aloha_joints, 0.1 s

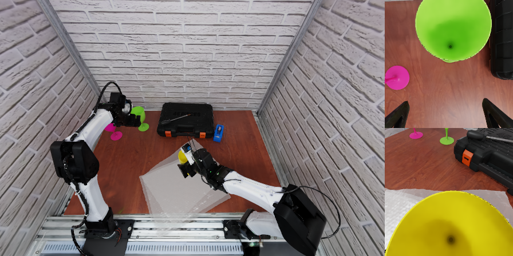R joints 45 77 38 4 1 0, 281 -34 131, 59 56 -58, 69 -72 0, 94. L joints -1 116 106 -52 0 0, 500 298 158, 46 0 -89, -2 -100 -1, 94. Camera -52 -54 805, 63 -1 -78, 0 -100 1
[-0.009, 2.021, 1.845, -0.912, -0.007, -0.003, 0.99, 0.783, 1.347, 0.669, 0.072, 0.017, -0.004, 1.00]

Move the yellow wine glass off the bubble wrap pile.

[-0.009, 2.021, 1.845, -0.913, -0.007, -0.003, 1.00, 0.786, 1.361, 0.700, 0.043, 0.026, 0.003, 0.72]
